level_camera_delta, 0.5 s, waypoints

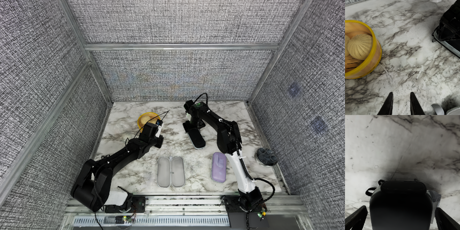R 135 862 571, -2 100 7, 94 -1 34, 91. L -83 779 464, 30 71 64, 91 0 -42, 23. Camera 905, 0 77 63, 100 1 0

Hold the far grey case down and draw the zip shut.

R500514499497500499480 L500500500500500500499
